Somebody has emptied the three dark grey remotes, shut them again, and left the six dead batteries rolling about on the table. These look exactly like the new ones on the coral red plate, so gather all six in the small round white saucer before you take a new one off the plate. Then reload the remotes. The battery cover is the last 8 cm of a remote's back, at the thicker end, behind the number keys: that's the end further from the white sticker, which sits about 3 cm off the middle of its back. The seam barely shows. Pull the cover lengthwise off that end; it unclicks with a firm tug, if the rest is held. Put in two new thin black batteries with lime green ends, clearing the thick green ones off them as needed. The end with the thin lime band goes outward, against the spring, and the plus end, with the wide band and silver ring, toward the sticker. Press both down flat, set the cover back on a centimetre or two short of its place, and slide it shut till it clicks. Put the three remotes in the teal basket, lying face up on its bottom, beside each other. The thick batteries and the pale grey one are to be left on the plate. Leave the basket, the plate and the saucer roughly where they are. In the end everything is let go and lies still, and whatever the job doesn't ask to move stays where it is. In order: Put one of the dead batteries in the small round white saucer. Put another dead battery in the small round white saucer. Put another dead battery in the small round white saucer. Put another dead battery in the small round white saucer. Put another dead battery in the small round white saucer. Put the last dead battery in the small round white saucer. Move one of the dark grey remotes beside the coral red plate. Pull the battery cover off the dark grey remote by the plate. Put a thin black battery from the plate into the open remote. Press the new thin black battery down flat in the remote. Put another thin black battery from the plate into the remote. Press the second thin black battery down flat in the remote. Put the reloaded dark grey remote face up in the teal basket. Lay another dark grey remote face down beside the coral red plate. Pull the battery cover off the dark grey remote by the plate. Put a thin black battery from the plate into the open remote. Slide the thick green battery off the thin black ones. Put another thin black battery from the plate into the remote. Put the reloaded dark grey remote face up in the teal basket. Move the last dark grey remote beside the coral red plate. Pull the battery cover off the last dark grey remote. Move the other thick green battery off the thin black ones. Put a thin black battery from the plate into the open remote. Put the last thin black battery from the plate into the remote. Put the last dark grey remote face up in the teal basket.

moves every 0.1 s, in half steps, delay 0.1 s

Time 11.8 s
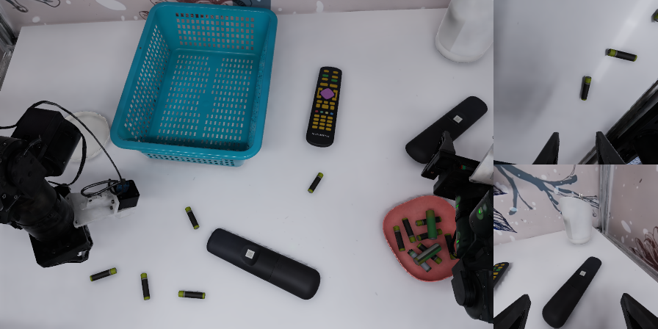C562 R585651338527518594595509471088 L431661297499600493544494411032

L510570510514512497500
L509550522516506495500
L509524524516504495500
L507508520514502497500
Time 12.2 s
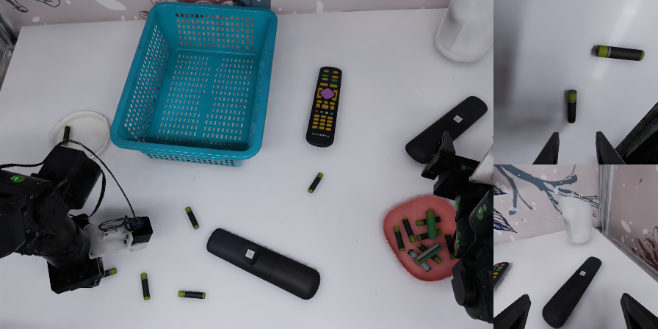C562 R585651338527518594595509471088 L432673294498600492537493408032

L507500512510502498500
L504498506508502498500
hold
L504498498
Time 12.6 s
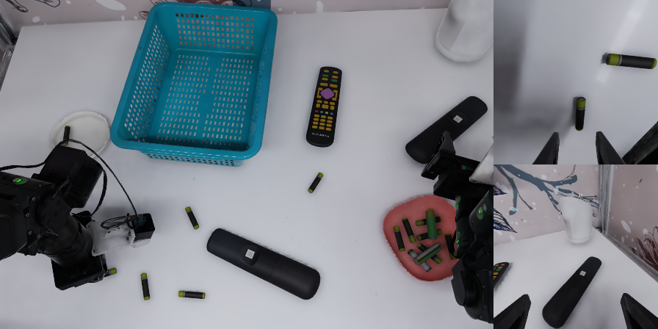C562 R585651338527518594595509471088 L432674296499600496537496407032

L502496498
L502494500
L502496502
hold
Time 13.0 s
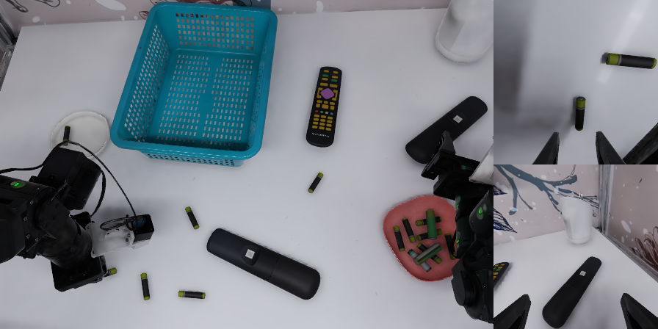C562 R585651338527518594595509471088 L432674296500600497537498407032

hold
hold
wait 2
L506512498500504500489
L510522498500508500489
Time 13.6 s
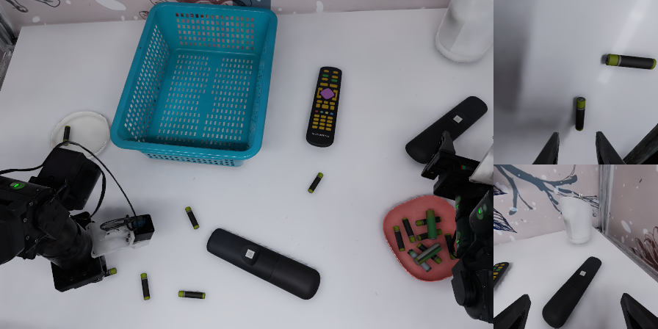C562 R585651338527518594595509471088 L432674296500600498537498407031

L510528498500508500494
L506520502
L502518504
L502518504
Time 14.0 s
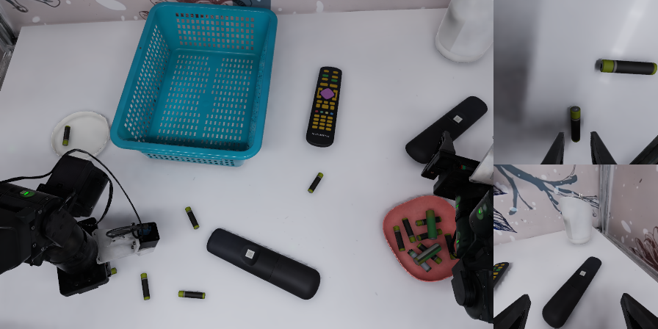C562 R585651338527518594595509471088 L434677295500600498533498406023

L500522502
L500524502
L500524502
L500520502
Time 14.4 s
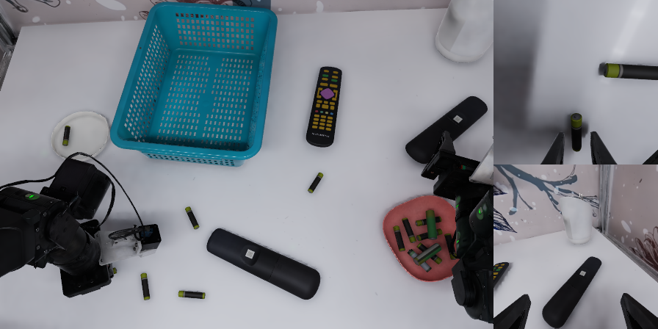C562 R585651338527518594595509471088 L434679295500600498533499406023

L500514502
L500510502
L500506502
L500506500
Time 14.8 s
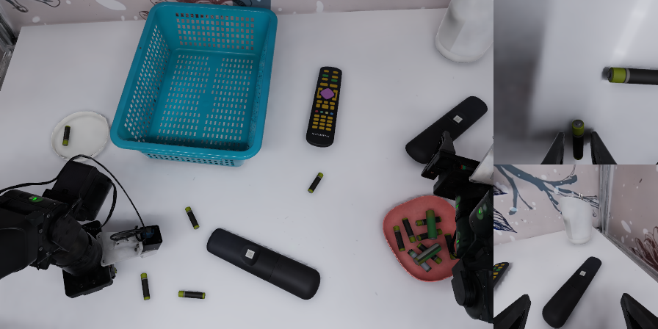C562 R585651338527518594595509471088 L434681296500600499533499406023

L500506498
L500506498
L500504498
hold
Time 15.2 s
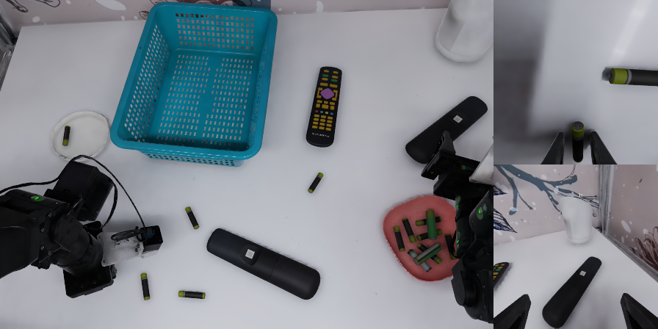C562 R585651338527518594595509471088 L434681296500600498533498406023

hold
L500500500500500500477
L500500500500500500477
L500500500500500500491
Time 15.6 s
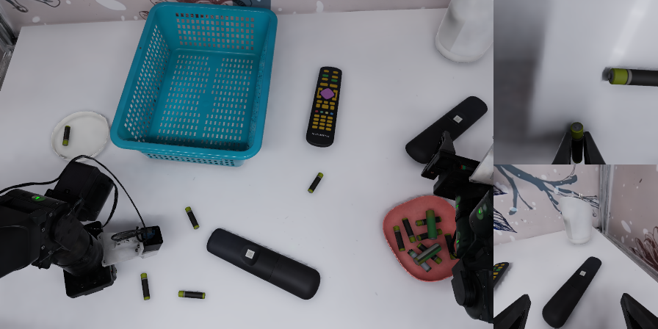C562 R585651338527518594595509471088 L434682295500600498533498406009

L500500500500500500491
L500500500500500500491
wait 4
L500476502
L500452502
L496404510
L495364520
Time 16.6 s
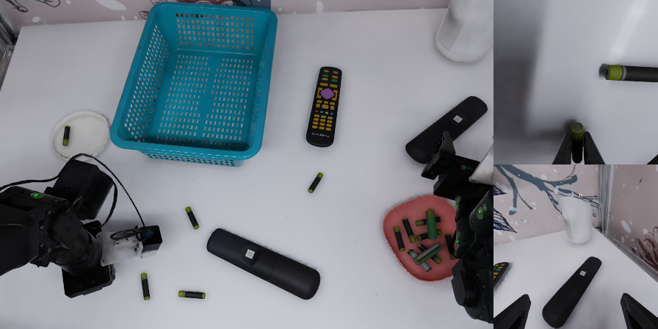C562 R585651338527518594595509471088 L434679296499600497533497406009

L480354545500478500492
L465362558492458500492
L446412584486432501492
L440456603484416499492
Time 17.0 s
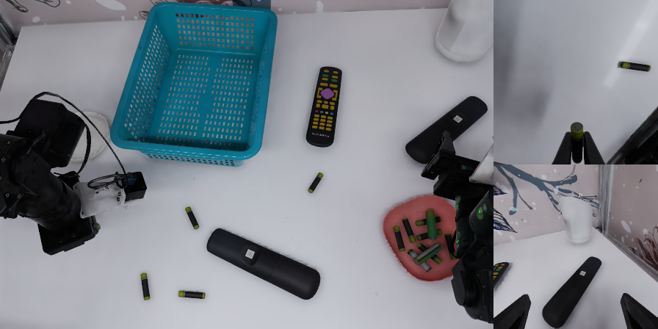C562 R585651338527518594595509471088 L432656309501600503543502410009

L441498615486408497492
L444512627490404494492
L448524634496404494492
L448532640500402494492
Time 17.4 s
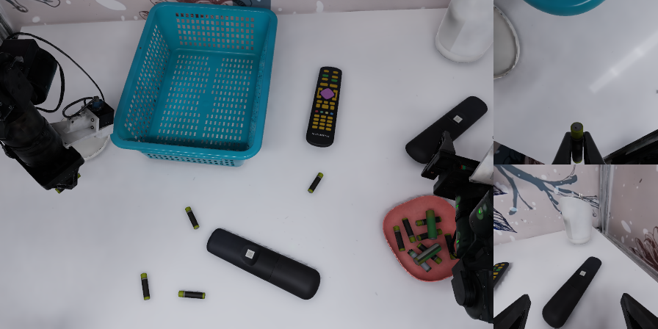C562 R585651338527518594595509471088 L422656330501600496578497437009

L450544636500404494492
L450552636500406496492
L455552622500410496492
L461550604500416496492
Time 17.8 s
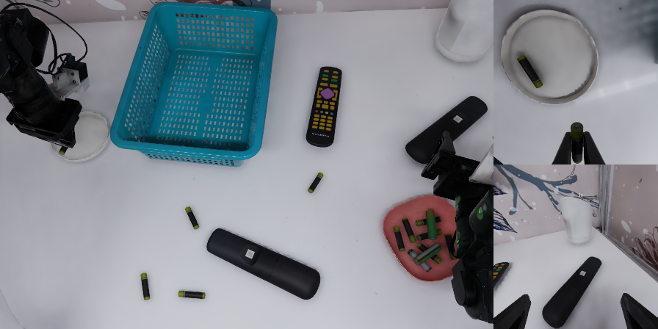C562 R585651338527518594595509471088 L413666354503600497597497477009

L475546561498440496492
L483544531498462496492
L492536508498478496492
L494532508500486498492
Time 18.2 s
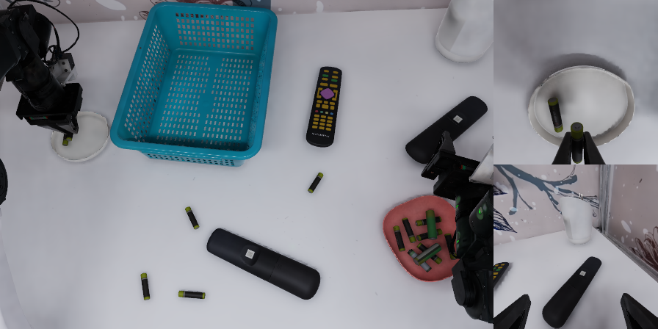C562 R585651338527518594595509471088 L409674364504600498600496503009

L494532504500490498492
L494536500500492498492
L494528500498494498492
L494520502500494498492
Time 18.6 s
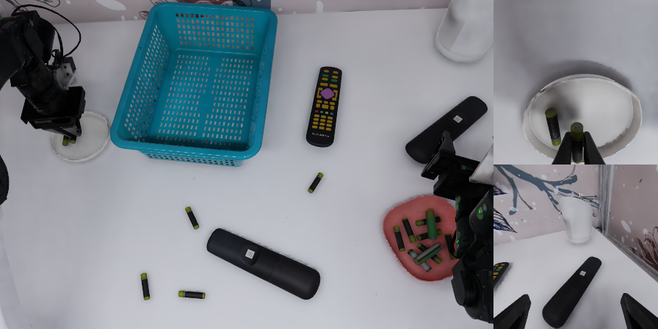C562 R585651338527518594595509471088 L409678364504600498600496505009

L494510504500494498492
L494506504500494498492
L494506502500494498492
L492506500500494498492
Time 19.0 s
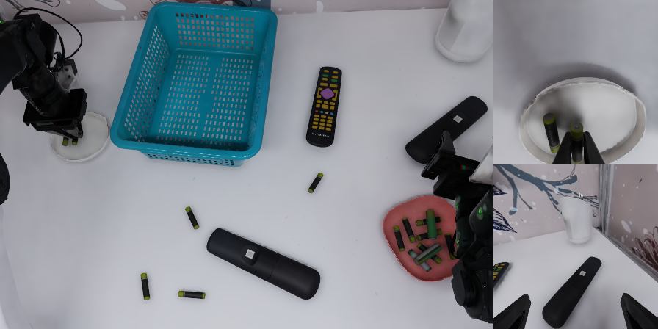C562 R585651338527518594595509471088 L409679365505600498600496506009

L492504500
L494502500
L498504500
hold
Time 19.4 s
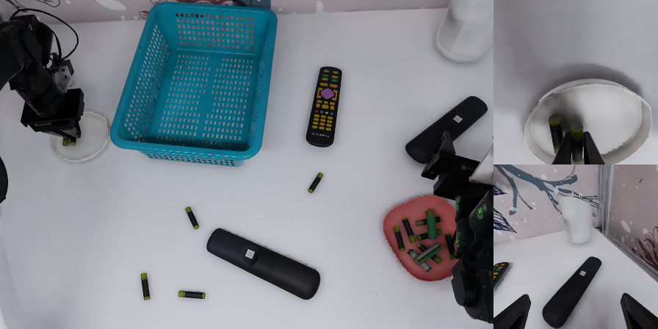C562 R585651338527518594595509471088 L408679365505600498600495508009

hold
hold
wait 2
L502498500500500500514
L502498500500500500508
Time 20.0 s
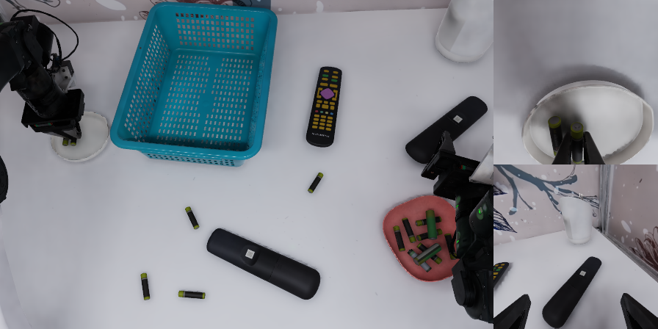C562 R585651338527518594595509471088 L408680365505600498600495508010

L502472500504500502505
L502446500510500502500
L507400488522500503500
L515352475534500504500
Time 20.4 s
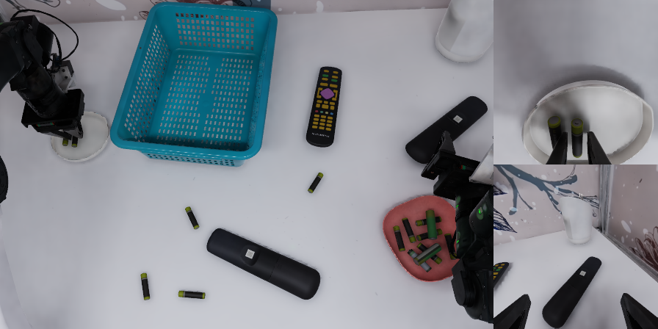C562 R585651338527518594595509471088 L408679364505600498599495509016

L532338451532534505518
L545350442526568505518
L564406411510604506510
L575454381494626508500
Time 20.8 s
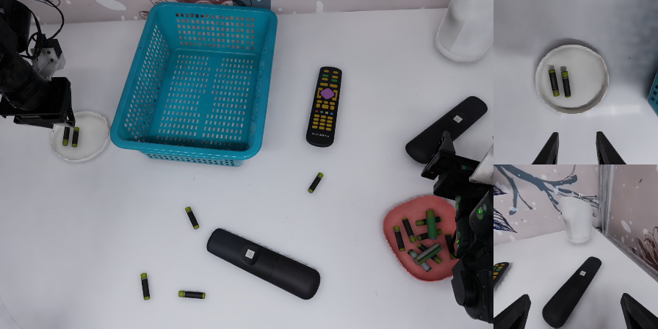C562 R585651338527518594595509471088 L413658357504599511600496492033

L584484360486638511500
L588486362488644511500
L591488380492646508500
L591492396494646508500
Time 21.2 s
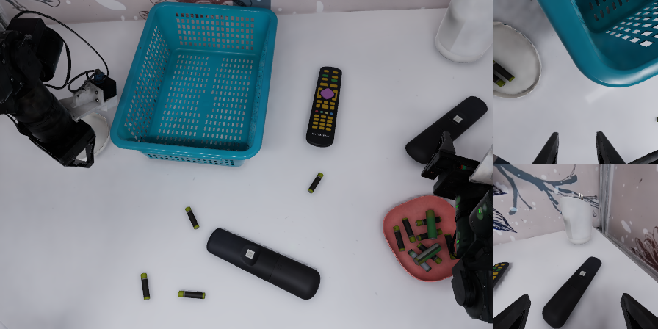C562 R585651338527518594595509471088 L427657336506600499575495434033

L590506418500646508500
L591516434504644506500
L594526458508644504500
L601530484512644499500
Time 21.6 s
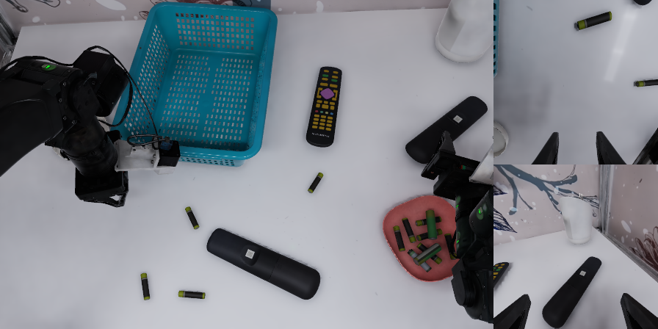C562 R585651338527518594595509471088 L445660321501600492512492401033

L602534501512640497500
L602546507510638500500
L583548510508618502500
L569538515510602500500
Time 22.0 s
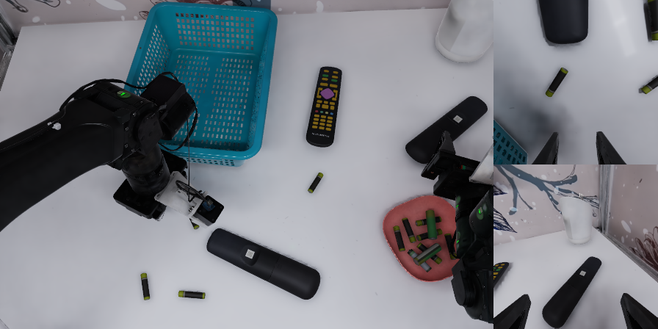C562 R585651338527518594595509471088 L461668318498600494446494416033

L543526518510568498500
L527524519510542498500
L513514515508522498500
L504506508504514500500
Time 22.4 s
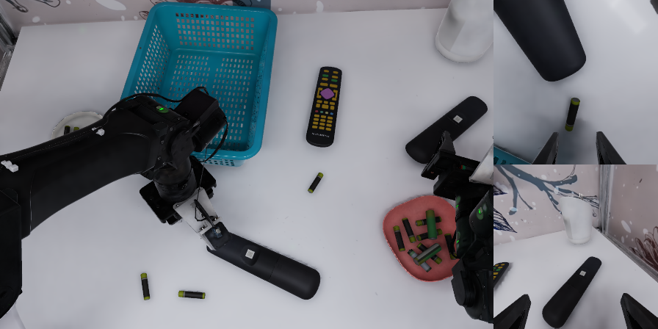C562 R585651338527518594595509471088 L468674319499600497422497437033

L500502500502510502500
L498502496500508504500
L496502496500506504500
L496502496500506504500
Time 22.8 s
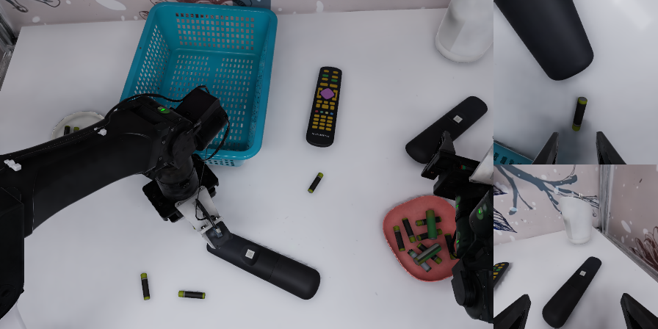C562 R585651338527518594595509471088 L469674320499600499421499439033

L496500496
L496500496
L498500496
L498500496
